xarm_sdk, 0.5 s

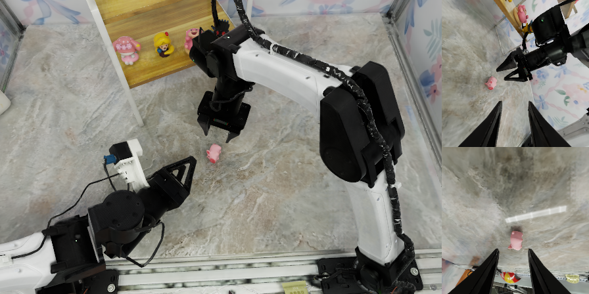R 311 -12 65, -16 19 -97, -35 -93 -13, 45. L 200 56 145, 79 -56 -27, -10 -54 83, 44. Camera -41 -4 701, 45 -2 -89, -5 -100 0
right.set_servo_cartesian([310.8, -12.4, 64.9, -172.5, 12.6, -18.8])
right.set_gripper_position(417)
left.set_servo_cartesian([200.0, 56.2, 145.2, 107.7, -29.1, 45.9])
left.set_gripper_position(413)

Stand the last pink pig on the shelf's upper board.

right.set_servo_cartesian([305.3, -15.4, 62.1, -174.3, 13.8, -19.2])
right.set_gripper_position(421)
left.set_servo_cartesian([200.0, 56.2, 145.2, 107.7, -29.2, 46.1])
left.set_gripper_position(419)
